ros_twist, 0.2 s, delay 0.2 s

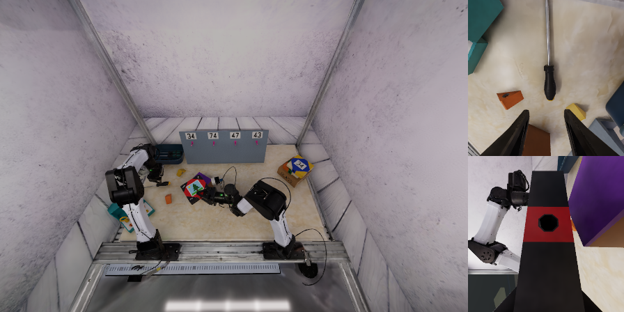R 243 117 140, 16 99 -4, 4 -5 -100, 30. L 380 390 88, -1 -2 -100, 99 14 -1, 50. Camera -142 -67 893, 66 0 -75, 0 -100 0

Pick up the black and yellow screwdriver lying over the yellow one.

right_twist: {linear: {x: 0.000, y: -0.001, z: -0.004}, angular: {x: -0.01, y: 0.01, z: 0.02}}
right_gripper: {position: 0.000}
left_twist: {linear: {x: 0.001, y: -0.002, z: 0.002}, angular: {x: 0.01, y: 0.01, z: -0.01}}
left_gripper: {position: 0.050}
